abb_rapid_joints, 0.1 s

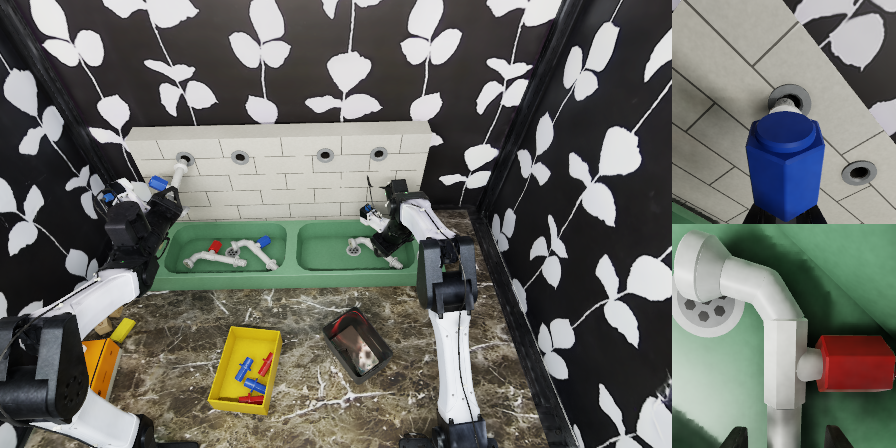R joints 8 138 118 -57 -9 -35, 514 -218 46, 20 18 -96, 67 -74 0, 44. L joints 1 89 55 30 3 -47, 493 305 291, 100 -3 -8, 4 -67 74, 21. Camera -143 -71 889, 67 -1 -74, -1 -100 0
T_ROB_R: MoveAbsJ [7.9,138.2,117.8,-56.7,-9.3,-34.9], vmax, fine, tool0;
T_ROB_R: g_MoveTo 43.6;
T_ROB_L: MoveAbsJ [0.6,89.1,54.9,29.9,3.1,-47.4], vmax, fine, tool0;
T_ROB_L: g_MoveTo 20.8;

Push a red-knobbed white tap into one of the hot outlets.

T_ROB_R: MoveAbsJ [8.3,139.9,117.8,-55.4,-9.2,-34.1], vmax, fine, tool0;
T_ROB_R: g_MoveTo 43.9;
T_ROB_L: MoveAbsJ [0.5,89.5,55.5,29.8,3.0,-47.0], vmax, fine, tool0;
T_ROB_L: g_MoveTo 0.0;
